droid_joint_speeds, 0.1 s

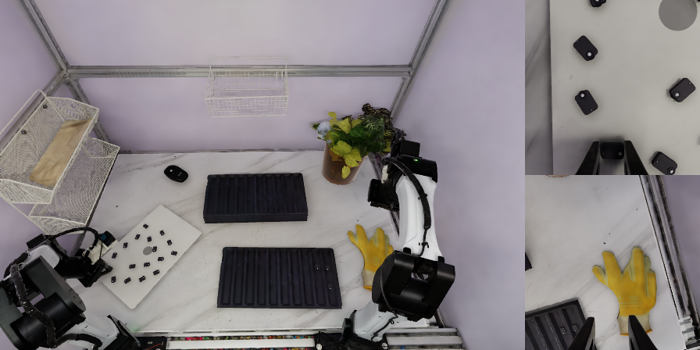R joints -19 92 94 -75 0 -1, 331 -410 213, 28 -9 -96, -30 -95 0, 27. L joints 45 87 45 -44 25 81, 226 428 30, 34 -25 -90, -61 -79 -1, 17. Camera -121 -55 905, 63 -2 -77, -2 -100 0

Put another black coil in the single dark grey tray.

[0.00, 0.00, 0.00, 0.00, 0.00, 0.00, 0.71, -0.03, -0.37, 0.01, -0.06, 0.01, -0.01, 0.92]
